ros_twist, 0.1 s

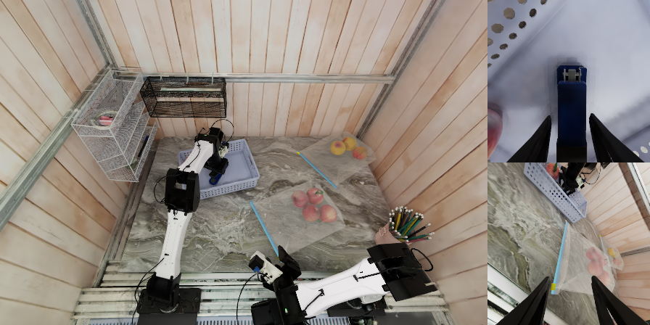R 103 -40 137, 90 10 -42, 38 -63 67, 59. L 529 174 34, 18 -9 -98, -42 -91 0, 54. Camera -117 72 882, 63 -2 -77, -2 -100 1

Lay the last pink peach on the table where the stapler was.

right_twist: {linear: {x: 0.000, y: 0.000, z: 0.000}, angular: {x: 0.00, y: 0.00, z: 0.00}}
right_gripper: {position: 0.060}
left_twist: {linear: {x: -0.001, y: 0.000, z: 0.005}, angular: {x: 0.00, y: 0.00, z: 0.00}}
left_gripper: {position: 0.054}
